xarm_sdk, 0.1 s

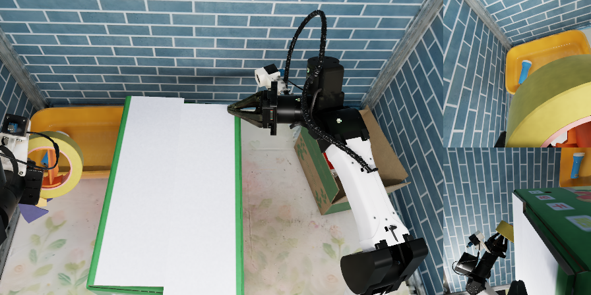R 421 -51 417, 13 98 -17, -1 -17 -99, 0. L 300 349 410, 78 25 -57, 2 -92 -39, 24. Camera -5 5 963, 52 -5 -85, -2 -100 4
right.set_servo_cartesian([421.2, -51.2, 417.3, -99.6, -0.6, -7.3])
right.set_gripper_position(0)
left.set_servo_cartesian([300.0, 349.4, 410.5, -145.9, -46.1, -25.1])
left.set_gripper_position(218)

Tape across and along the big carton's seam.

right.set_servo_cartesian([419.8, -52.7, 413.3, -99.1, -1.9, -7.2])
left.set_servo_cartesian([292.0, 318.9, 523.8, -123.1, -57.6, -47.6])
left.set_gripper_position(0)
